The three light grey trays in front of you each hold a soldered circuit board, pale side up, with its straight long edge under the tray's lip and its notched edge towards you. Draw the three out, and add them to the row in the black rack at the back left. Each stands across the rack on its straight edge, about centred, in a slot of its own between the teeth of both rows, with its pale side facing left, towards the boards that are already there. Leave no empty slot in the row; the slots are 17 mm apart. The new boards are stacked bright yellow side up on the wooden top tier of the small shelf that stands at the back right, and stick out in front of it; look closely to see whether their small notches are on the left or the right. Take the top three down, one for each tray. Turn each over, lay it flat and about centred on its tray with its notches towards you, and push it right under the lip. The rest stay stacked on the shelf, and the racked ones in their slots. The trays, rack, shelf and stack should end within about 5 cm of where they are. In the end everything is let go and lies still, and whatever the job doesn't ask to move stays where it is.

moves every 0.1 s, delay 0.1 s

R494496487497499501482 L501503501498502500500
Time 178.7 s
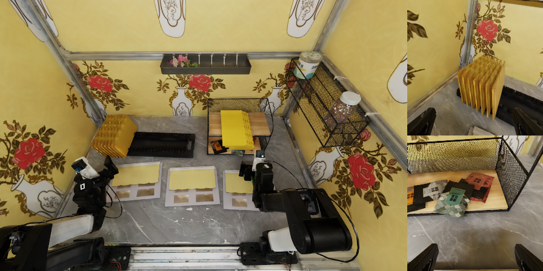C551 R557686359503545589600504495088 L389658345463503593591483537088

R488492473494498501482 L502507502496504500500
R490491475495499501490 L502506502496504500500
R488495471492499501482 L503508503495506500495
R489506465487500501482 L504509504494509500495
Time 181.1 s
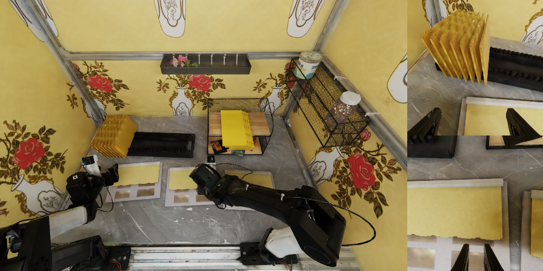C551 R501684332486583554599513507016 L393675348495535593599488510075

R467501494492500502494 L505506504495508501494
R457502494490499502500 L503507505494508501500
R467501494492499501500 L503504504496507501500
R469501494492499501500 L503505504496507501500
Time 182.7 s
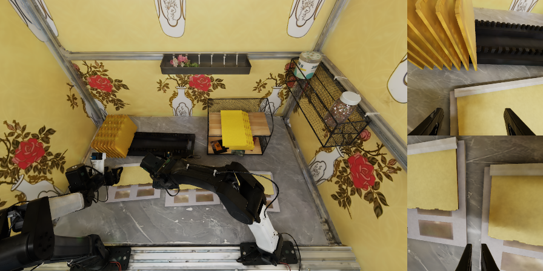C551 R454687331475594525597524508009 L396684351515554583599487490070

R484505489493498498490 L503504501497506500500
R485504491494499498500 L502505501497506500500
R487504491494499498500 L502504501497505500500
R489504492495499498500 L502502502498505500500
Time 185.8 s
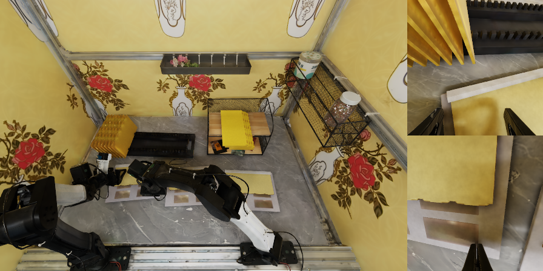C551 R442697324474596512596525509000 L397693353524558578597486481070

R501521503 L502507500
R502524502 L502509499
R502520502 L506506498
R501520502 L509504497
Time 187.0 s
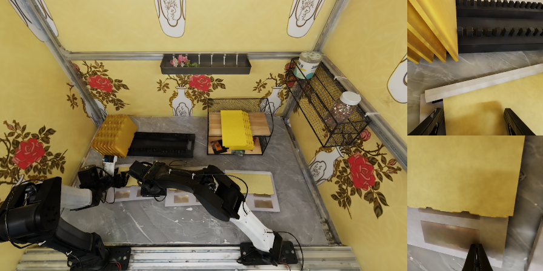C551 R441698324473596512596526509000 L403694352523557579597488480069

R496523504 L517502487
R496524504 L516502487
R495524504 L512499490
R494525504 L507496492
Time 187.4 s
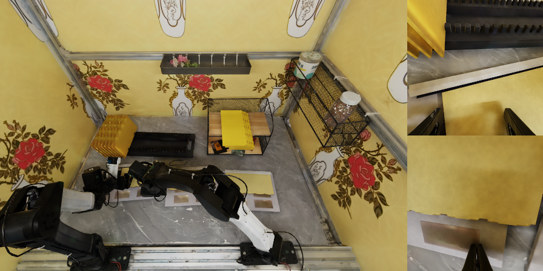C551 R441698324474596512596525509000 L408694350523557579597488480069

R495507504 L501484493
R495489504 L498473493
R495475504 L497475494501501503500
R499461502 L497485496503503506500
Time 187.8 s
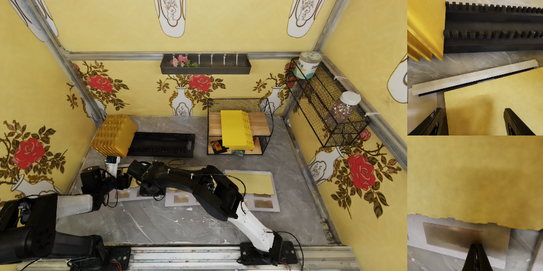C551 R440698325474596512596525509000 L409688349523556580597488480069

R503455501 L497500493502504508500
R513465511 L497504492504507513500
R522474523 L496500492508509517500
R529484534 L496496493512511520500
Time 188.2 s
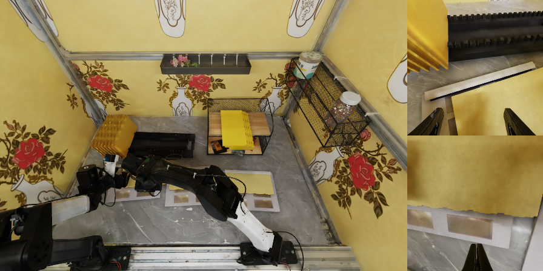C551 R439689326474596512596526509000 L407686348522555580597496476069

R530486542 L496491496515511520500
R522485534 L497489498514510516500
R516488525502497502500 L497487499513509516500
R511490518502496503500 L498487500513509515500
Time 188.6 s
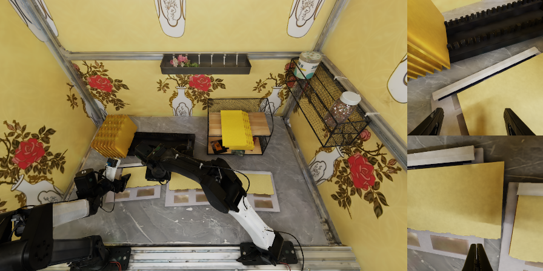C551 R447689338477596513597523505000 L406686346521552583593514467069

R509492515501496503500 L499489499512508514500
R508493514502496503500 L499491498510506511500
R507497513502497502500 L500492498509506510500
R505500511502497502500 L500493497508505509500
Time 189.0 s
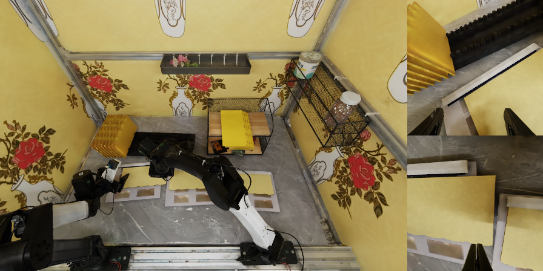C551 R450689342476596512597523507000 L405685346521547585588528462069

R504501509502498502500 L500494497507505508500
R504504507501498502500 L500495497507504508500
R504505507 L500495497507504507500
R503506507 L500496496506504507500
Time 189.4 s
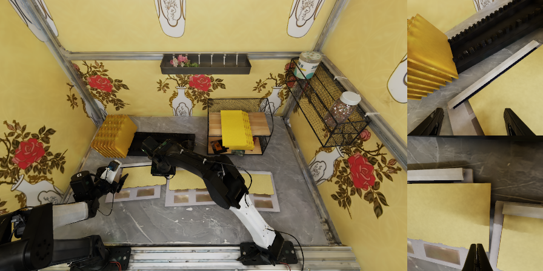C551 R450690344475596513597524507000 L404683346522544587584537460069

R503506508 L500497496505504506500
R504506506 L501498497504503504500
R503505504 L502499497503502503500
R503504503 L502500497
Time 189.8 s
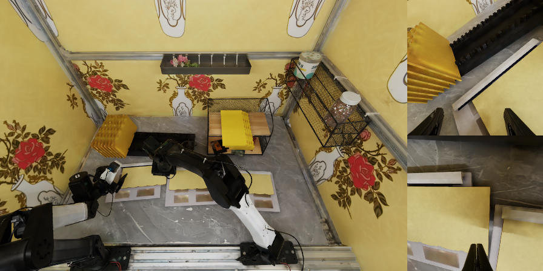C551 R450691345474596513597525508000 L404682346522542588581542459069

R503503503 L502501496
R503503503 L502502496
R503503503 L502501497
R503502503
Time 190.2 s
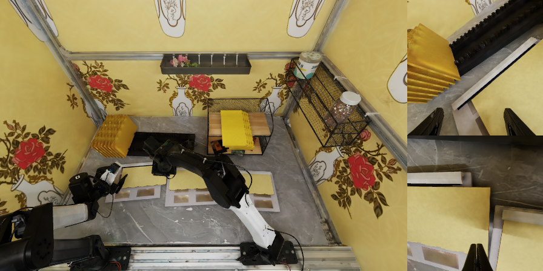C551 R451692345474596513597525508000 L404683345522542588580543459069

R502500503
R500498501
R499497500
R499498499
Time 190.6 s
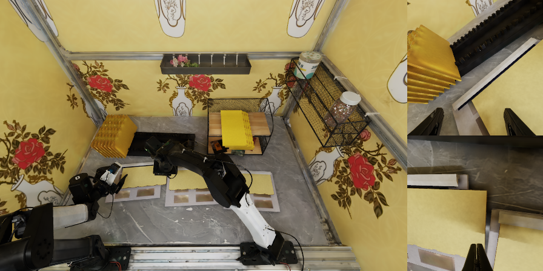C551 R451693346474596513596525509000 L404683345522541588580544459069

R500498500
R500498500
R500497500
R500497500
R500497500
R500498500
R500498500
R500498500
R500498500
R500498500
R500498500
R500498500
hold
R500498500
L498500499503502505500
R500498500 L496500497506505510500
R502502499 L495499497510509515500
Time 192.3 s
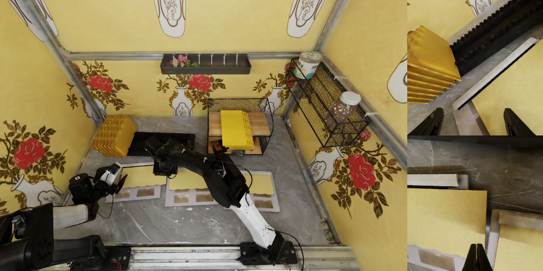C551 R451693346474596513596525509000 L404683345522541589579546459069

R504507498501500500500 L493497497512511519500
R503509498 L494495498514513521495
R501508500 L496493498516514523495
R498505503503500502500 L497494498517514523500
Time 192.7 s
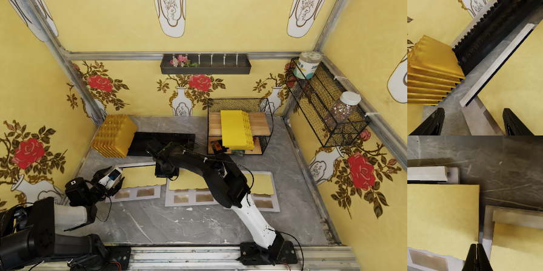C551 R453695344476596512597523509000 L401684343523537590567562458066

R497504503503500502500 L498494497517515524500
R497504504503500502500 L498492497517515524500
R498506504503501502500 L498491497518515524500
R499508503 L499494496517515524494
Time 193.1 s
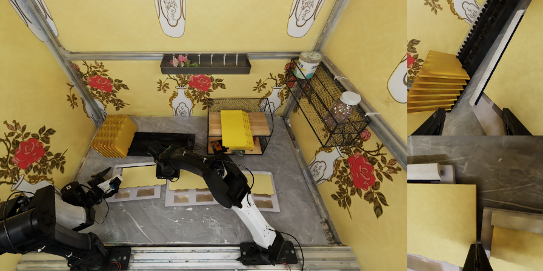C551 R454698344475596512597524509000 L399684342527530591546579460065

R499511503 L499497494517515524494
R500514503 L500496494517515524494
R501515502 L500496494517515524500
R501514502 L502496496513512518500
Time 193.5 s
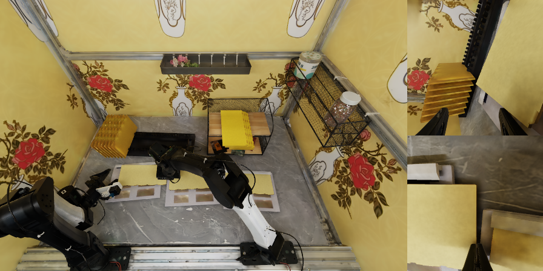C551 R453699344473595514596526509000 L397685340532524592523592468057

R502516502 L501497496512512517500
R503519501 L500498496511512517500
R503520501 L499500497510510514500
R503520501 L499502496510511516494
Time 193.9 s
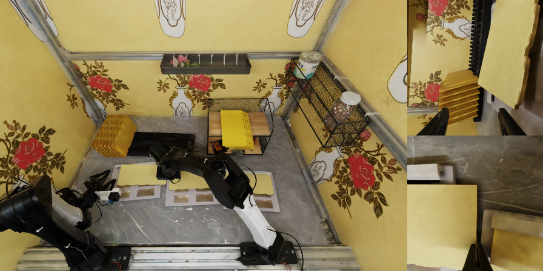C551 R453699344471595515596527510000 L396684339537520591503597478057

R504518500499500497500 L500504494511512517494
R504518500499500497500 L499503496509509513500
R503518500499500497500 L501504497505507507500
R503518499499500497500 L503503498502504503500
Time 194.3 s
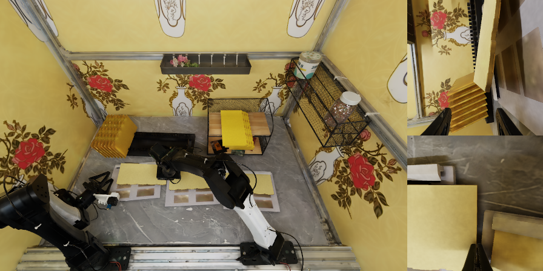C551 R453699344471595515596528510000 L395684338542517589487598487051

R503518499499500497500 L501502499
R503518499499500497500 L500502499
R503518500499500497500 L500503499
R503518500499500497500 L500503499
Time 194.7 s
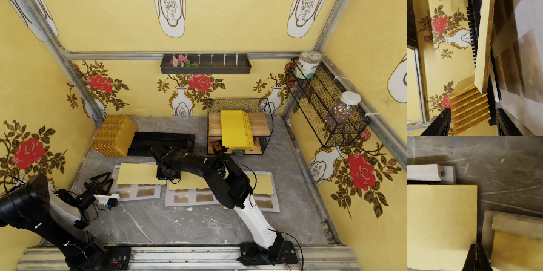C551 R453699344471595515596528510000 L396684338544516589484598490051

R503518500499500497500 L499503500
R503517499499500497500
R503518499499500497500
R503518500499500497500
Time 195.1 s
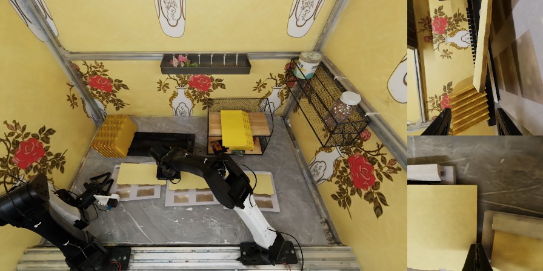C551 R453699344471595515596528510000 L395684338544516588484598490051

R503518500499500497500
R503518500499500497500
R503518499499500497500 L508501505498501501500
R503518499499500497500 L515502510497502502500
R503518499499500497500 L522503511497502504500
R503518500499500497500 L523503510498501505500
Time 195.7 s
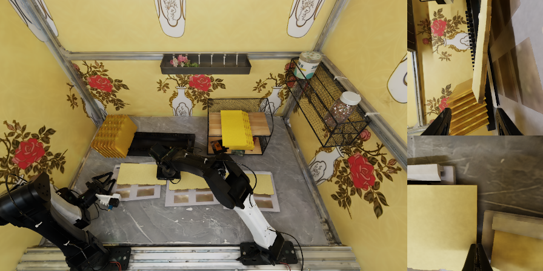C551 R453699344471595515596528510000 L399685339547518587484598488051

R503518500499500497500 L522504507499499506500
R503517500499500497500 L521504506499498506500
R503518500499500497500 L513502505501499505482
R503517499499500497500 L504501504503499503482
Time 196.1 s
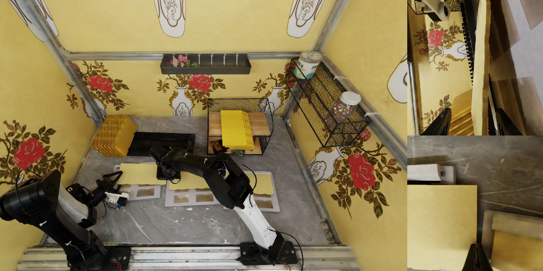C551 R453699344471595515596528510000 L407687341550522584480597487047

R505503495499500497500 L499500503503500502476
R506489490499500497500 L499500502503501501485
R508483489499501497500 L499496503505502501492
R513473481502498495500 L499496502504502501493
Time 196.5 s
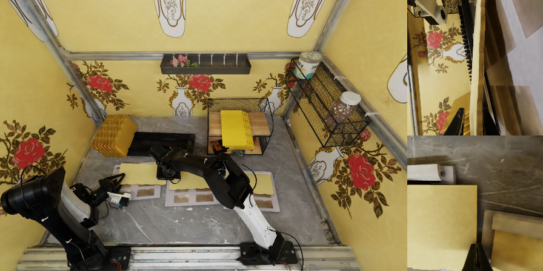C551 R453699344471595515596528510000 L408688341550522584479597487019

R516464473505494493500 L500496501503501501493
R515459472507493494500 L500494501503501501500
R518458474511489493514 L500494501503501501495
R524463476514487492505 L500495501503500501495
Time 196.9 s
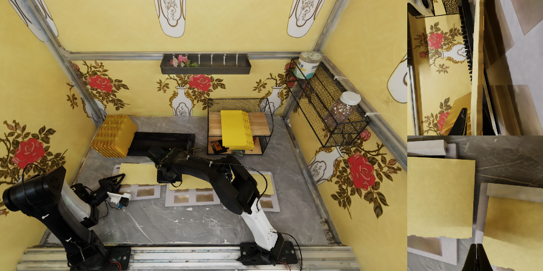C551 R457691337475595516596523515001 L408688341551521583479597489011

R524474482512489491500 L500496501
R530479489513487491500 L500498501501500500493
R535482496515486491506 L500500500499500499493
R533486498513488492507
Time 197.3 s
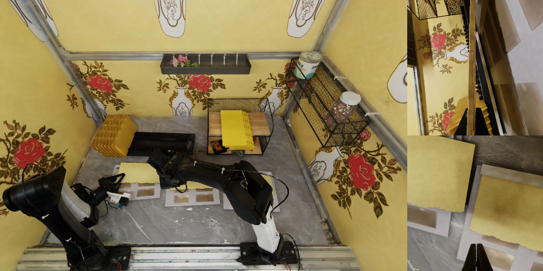C551 R465685330480595523595514529001 L408687342551519584478597492004

R531483503515487494508
R531482508516486495506
R531485507515487495500
R532484509516487494500 L500486500500500494496
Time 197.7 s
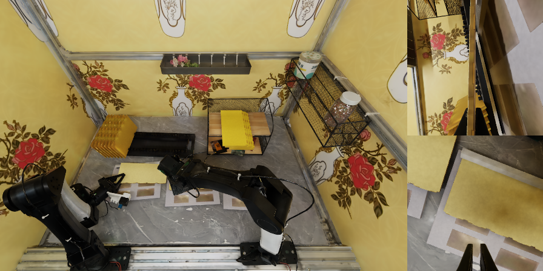C551 R478684327484594530591502542008 L408687342551519584478597491004

R533483511517486494500 L500472501500500489496
R530486510515487494500 L500469500501500488496
R533485510516486494508 L500471499496497485496
R534484510517485494508 L500478498491494482496
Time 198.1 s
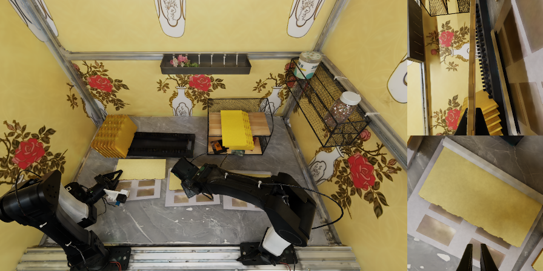C551 R490683328485591538584491553010 L408679342552513584485599493004

R530486508515487495500 L500482498491493484496
R531484509516486494500 L499488500488490484496
R531484510517485494500 L497495501484488483496
R529487509515487494500 L498499502485489485496
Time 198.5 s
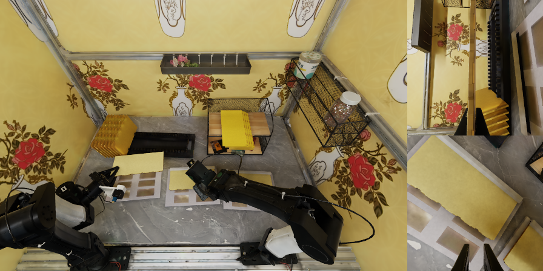C551 R502681328485587547576480562015 L408670342549510587499599489004

R531486509515486493508 L497501504484488485496
R532486509516485493508 L497507506482487483496
R529488507514487493500 L497505507484487486496
R530486507515485493505 L496502510485486486496
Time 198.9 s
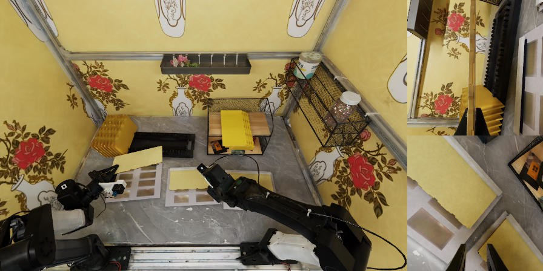C551 R514680329484582555566468567023 L409667342543514589514597478004

R530486507515484493505 L495500513485485486496
R527488506513485494500 L495499513487487488496
R527488504513483493500 L494498513487486488496
R526488504514481493500 L494498514486485487496
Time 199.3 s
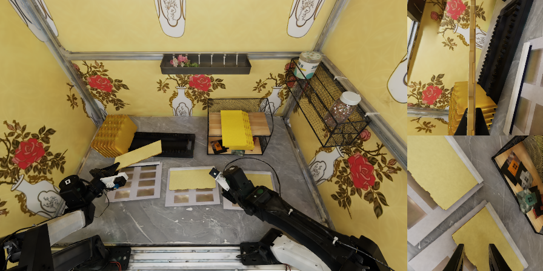C551 R527678331484576563557454569027 L410666344536520591528591469004

R522491502512483494500 L495498513488486489496
R522489502513481493507 L496495515488485488496
R522488502513479493507 L496495516487484487496
R516490502510482495500 L496495513490487490496
